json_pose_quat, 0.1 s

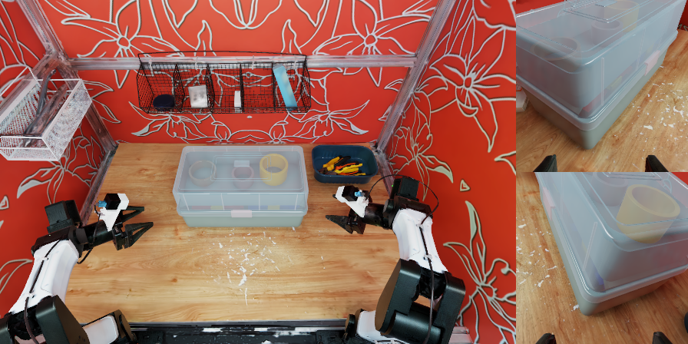R 312 -267 194, 48 78 -41, 88 -42 24, 60. L 280 267 196, 58 -76 -30, -80 -61 1, 60. Camera -132 -56 877, 64 1 -76, 0 -100 -1
{"right": {"position": [0.312, -0.267, 0.194], "rotation": [0.199, -0.672, -0.502, -0.506], "gripper": 0.060}, "left": {"position": [0.280, 0.267, 0.196], "rotation": [0.266, 0.722, -0.356, 0.530], "gripper": 0.060}}

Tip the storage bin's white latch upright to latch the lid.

{"right": {"rotation": [0.199, -0.673, -0.502, -0.505]}, "left": {"position": [0.282, 0.282, 0.193], "rotation": [0.248, 0.736, -0.341, 0.530]}}
